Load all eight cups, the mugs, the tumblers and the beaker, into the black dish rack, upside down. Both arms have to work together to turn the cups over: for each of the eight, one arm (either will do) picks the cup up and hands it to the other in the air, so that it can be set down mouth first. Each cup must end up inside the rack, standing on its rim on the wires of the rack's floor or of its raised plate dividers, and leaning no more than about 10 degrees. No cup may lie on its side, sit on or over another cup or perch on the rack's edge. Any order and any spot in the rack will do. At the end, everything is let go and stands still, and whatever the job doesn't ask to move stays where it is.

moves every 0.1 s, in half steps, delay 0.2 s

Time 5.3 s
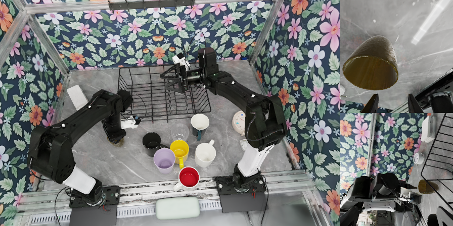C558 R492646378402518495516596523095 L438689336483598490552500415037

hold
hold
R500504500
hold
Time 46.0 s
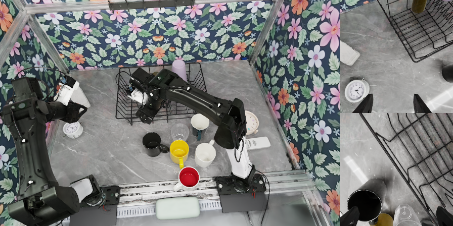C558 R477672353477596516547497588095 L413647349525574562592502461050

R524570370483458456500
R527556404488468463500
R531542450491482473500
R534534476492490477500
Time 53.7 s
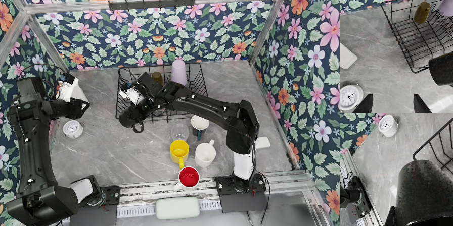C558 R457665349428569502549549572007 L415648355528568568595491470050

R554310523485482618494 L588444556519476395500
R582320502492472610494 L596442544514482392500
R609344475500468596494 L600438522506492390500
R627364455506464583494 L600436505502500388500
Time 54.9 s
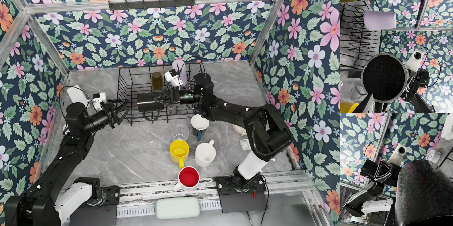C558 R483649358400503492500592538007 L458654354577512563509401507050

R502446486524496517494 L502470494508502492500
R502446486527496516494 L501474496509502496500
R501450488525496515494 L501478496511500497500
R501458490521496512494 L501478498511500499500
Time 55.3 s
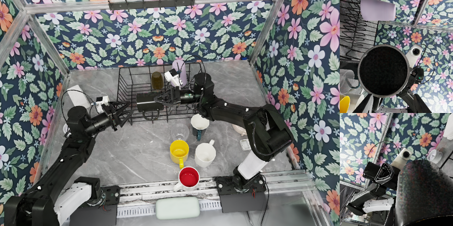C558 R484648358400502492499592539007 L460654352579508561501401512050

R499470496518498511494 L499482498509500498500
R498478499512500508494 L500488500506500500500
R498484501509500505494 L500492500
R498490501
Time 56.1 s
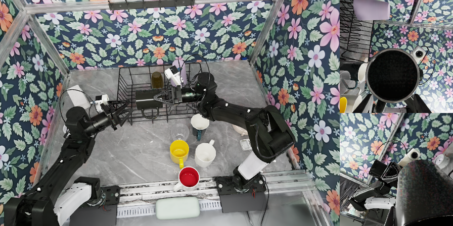C558 R484643356401497489492588547007 L460651352579505561500400508050

hold
hold
R499504502
R499504502
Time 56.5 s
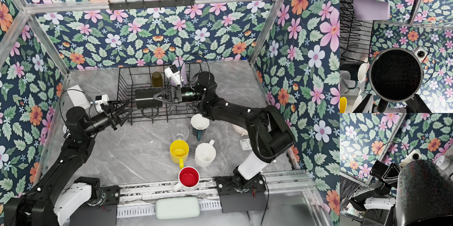C558 R484642356401497489492587549007 L460651352579505561500400508050

R499504502
R499504502
R499504502
hold
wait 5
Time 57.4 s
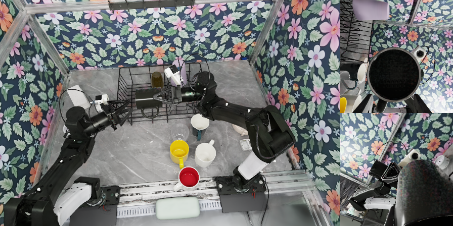C558 R484642356401497489492587548007 L460651352579505561500400508050

hold
L497500503500498500540
L496500505500496500540
L505494512502492499526
L515492519505488497506
L532490528505488497500
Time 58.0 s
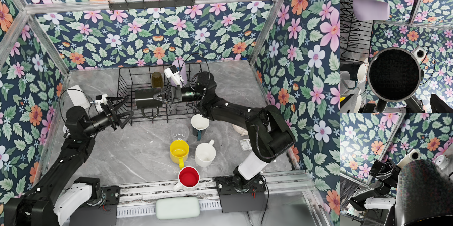C558 R484642356401497489492587548007 L460651352579505561500400508091

L542488537505490495500
L546488544505492495500
L545488546505492495500
L537490539504494495500
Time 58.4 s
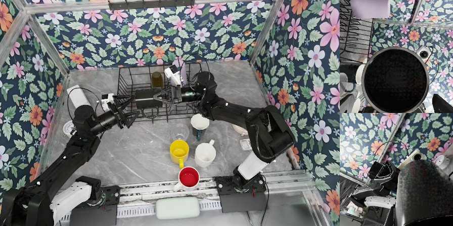C558 R484642356401497489492587548007 L467652354579506561501400508095

L529492531501496496500
L513490520504496495500
L505490512504496495500
L500490508504496495500
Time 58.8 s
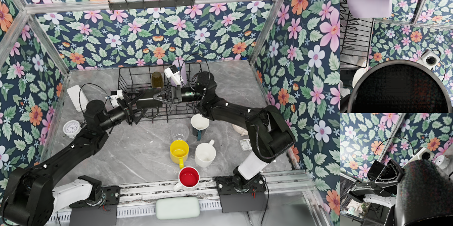C558 R484642356401497489492587548007 L474653359579507561502400509095

L500490506504498495500
L501492504
L501492504
L501494504
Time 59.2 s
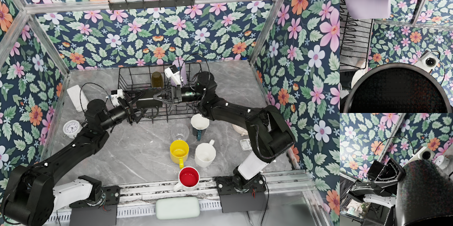C558 R484642356401497489492587548007 L474652360579506561501400509095

hold
hold
hold
hold
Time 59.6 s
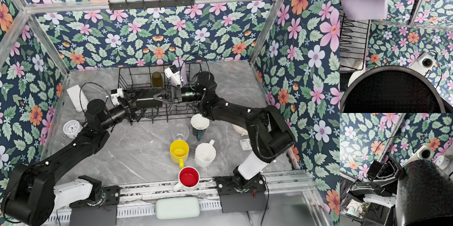C558 R484642356401497489492587548007 L474651360578504562499400507095

L500504500
L500506500
L500504500
L500504500
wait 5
L498502499499500502460
L498502499499500502460
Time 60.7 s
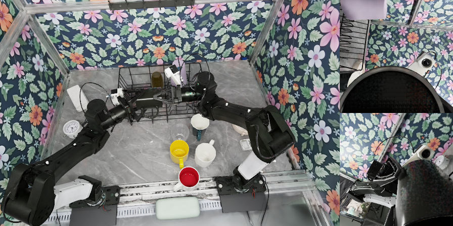C558 R484642356401497489492587548007 L474651360578504562499400507095

L498500499500498500460
L498500499500498500460
L498500499500498500460
hold
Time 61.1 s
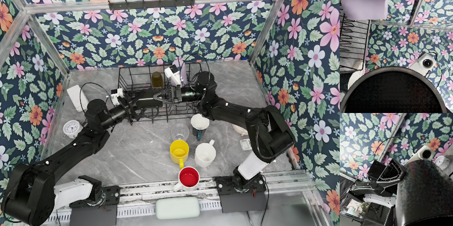C558 R484642356401497489492587548007 L474651360578504562499400508082

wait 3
R500500500500500500530 L501502498
R501500498500500500530 L501502496499502502490
R511502497500498500522 L497500495
R524506494498496499500 L494490490504508499490
R550510500494496498500 L478494490504508501490
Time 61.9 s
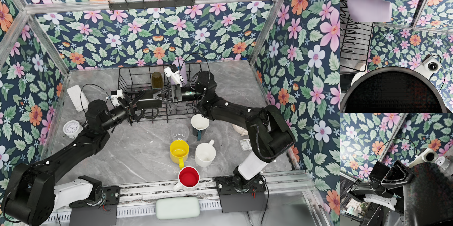C558 R484641356401497489492587549036 L474653361577506564500401510082

R572516504493498496500 L466500488501508502490
R577532530479512488500 L459512511501500517490
R567544544466522482500 L464518533503496532490
R542580564445538466500 L487514575512496560490
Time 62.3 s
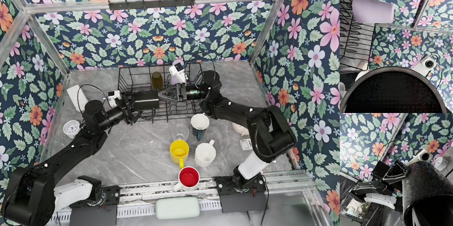C558 R490641359400496491492587549037 L470655360577509564502401512082

R526618586431554451500 L503502615520500583490
R530640585427562434500 L518502634528510601490
R542652572431562420500 L526516628528520614490
R568666532435554407500 L529534604525532619490
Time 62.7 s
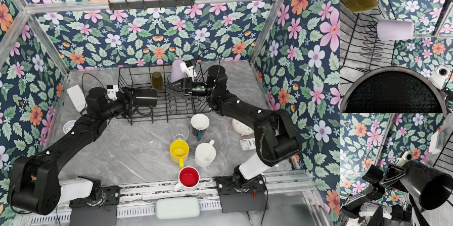C558 R496646371401508511511593534037 L467661373568532566530406515082

R590676498433546398500 L526546586520542620490
R619676453432534387500 L519550566515550616490
R637666418432522381500 L514550552512558613490
R656638380431508377500 L515544542512562605490
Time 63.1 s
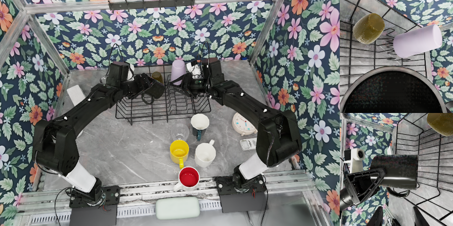C558 R503659382419547534552586504037 L473666391551562560578438499082

R672616353429498376500 L517540536510564596490
R675578344431488383500 L519546535512554574490
R671546345435480390500 L521552535513546556490
R636544372447480414500 L512554524510528532490
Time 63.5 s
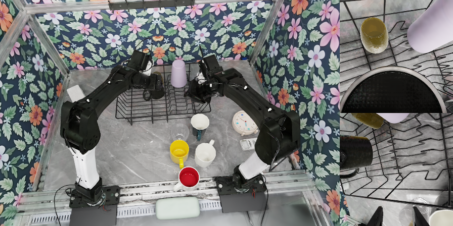C558 R522670374459587527587546483037 L479674400531581551594483470082

R605550399456482434500 L509546521506516514490
R568568420462488458500 L503518518505506504490
R544578431466492474500 L504504516507502498490
R530570438468496483500 L506496516507500496490
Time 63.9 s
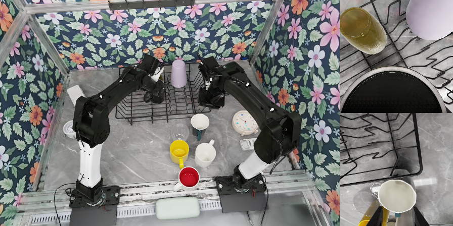C558 R538673363492599514598510486037 L481684401523586546589500455082

R519548449472496488500 L506494516505500495490
R514532456477498492500 L508488517507500496490
R514530456477498492500 L507486519507500496490
R515530454476498491500 L507486519507500496490
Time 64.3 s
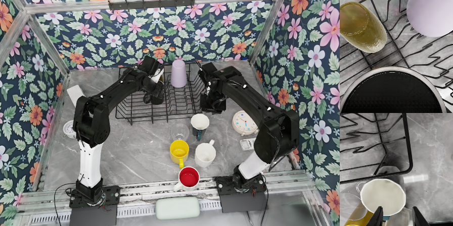C558 R541678361497600510599504487037 L480686400522586545589501454082

R516530452476498491500 L508486517508500494490
R514528456477500492500 L508486517506500493490
R512520464481500495500 L506488514505500495490
R507510475487500496500 L506492510
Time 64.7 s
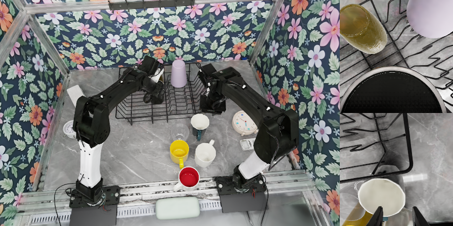C558 R541680359499600507599502488037 L481685401523586547589502454082

R502502486492500500500 L504494507
R500500492 L503494505
L501496502
hold
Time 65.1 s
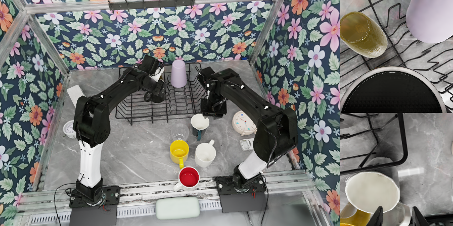C558 R542682356502600501599499488037 L481684402523584548589502454082

hold
hold
hold
hold
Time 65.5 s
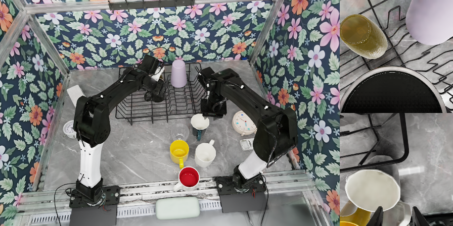C558 R542682355501600499599499488037 L481684403524584549589502454082

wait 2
R497512510506500502500 L503508511501500498490
R496522515508500502500 L507516521503502497490
R498542516508500502500 L508528523
R500552516510502503500 L503534519
R499556512508500502500 L499528512
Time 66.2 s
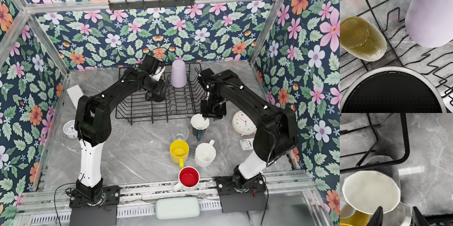C558 R542684355501600499599499489037 L482685404524584549589501454082

R499554512508500502500 L494522507500500500490
R499542510506500502500 L492520500
R500534506504502501500 L488526497
R502520507502502501500 L487528494
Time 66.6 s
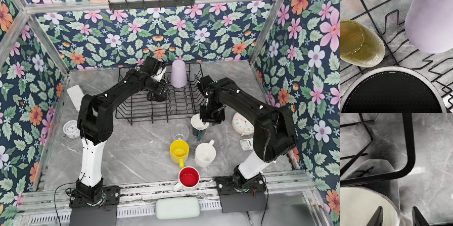C558 R543693354501600499599499489037 L484688406526583550588501453082

R503512503 L488528492495500505490
R503506505 L488524492495500503490
R501506502 L489520495
R501504502 L489518495
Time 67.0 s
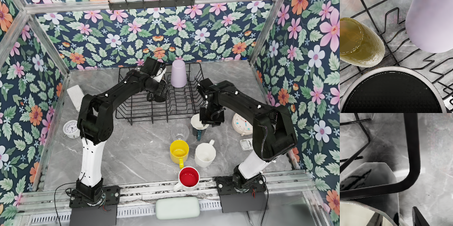C558 R543696354501600499599499489037 L484689406526583550588501453082

R501504502 L489518495
R501504502 L489518495
R501502502 L489516495
L493510496
L497502497
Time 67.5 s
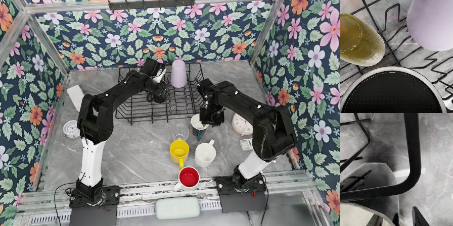C558 R543696354501600499599499489037 L483691406525584549588501453082

L501498498
hold
hold
R502500501501500498464 L499500498499500502514
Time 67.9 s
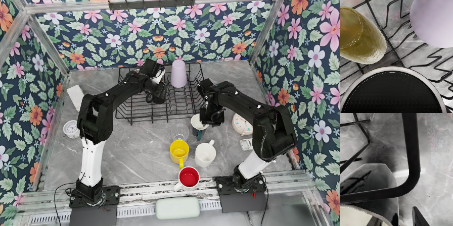C558 R543697354501600500599499488037 L482692406525584548588501453082

R502500501501500498464 L499500496498500501514
R502500499499500498486 L494490486495500503513
L485484471493500504500
R508496488496498499500 L480454455493500502500
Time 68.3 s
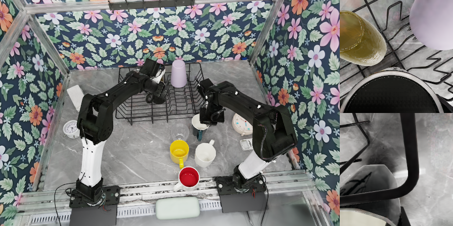C558 R543697355501600500599499488006 L482691406525583549588501453095

R512490479494498498500 L473422440494498500500
R521470462494500498496 L483394451500492484500
R532448445493498496496 L493384467507486467500
R530402446504498501496 L507398491509476438500
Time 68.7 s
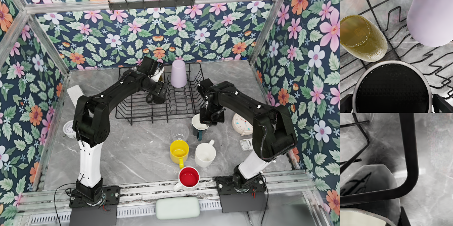C558 R543697354501600499599499488006 L481683403527582551588500453095

R522364460516498509496 L515412515510468413500
R503328490534500518496 L517414521508468396500
R487310515546502528496 L518404518509474386500
R450324550552510544496 L511384497509484380500
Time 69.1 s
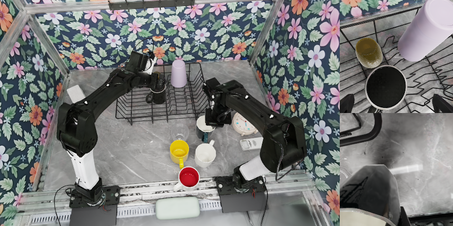C558 R547685348501600501599499487006 L481668402542567561590478463095

R422346578555518561496 L506364479512492377500
R380380609551526585496 L496356449510506378500
R347394636549530605496 L490354424510518382500
R328386645545526621496 L482366393508530392500
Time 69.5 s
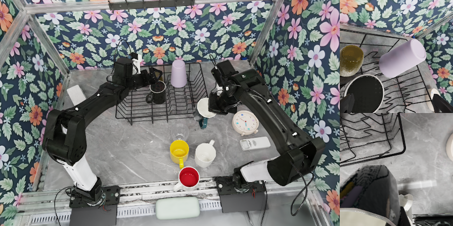C558 R542663354485596523597519484006 L479660401562537569570433473095

R320380643540518632496 L476378371505538402500
R326366617530504635496 L474406358501544417500
R334344594530494637496 L471430353498544433500
R353322558529478633496 L477460381495536453500
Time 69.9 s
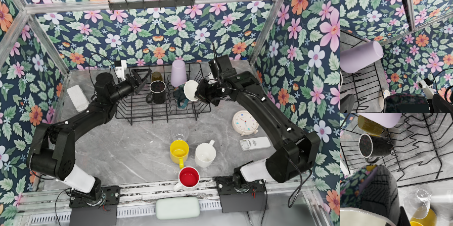C558 R523659370450578538574561471006 L474647386577500564526408470095

R369306530530466631496 L483482412490526470500
R391312494528454620496 L494492455492516483500
R408322466527444610496 L497506482490506493500
R430368453526444591496 L499510498490502497500
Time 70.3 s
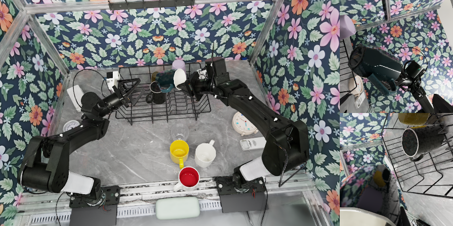C558 R506653379420546538534587466006 L471642369584483552499405470095

R451412447527448572496 L498514499490500499500
R469454456523462550496 L498514499492500500500
R482482468520476531496 L498514501492500500500
R489454480527484522496 L498514501492500500500
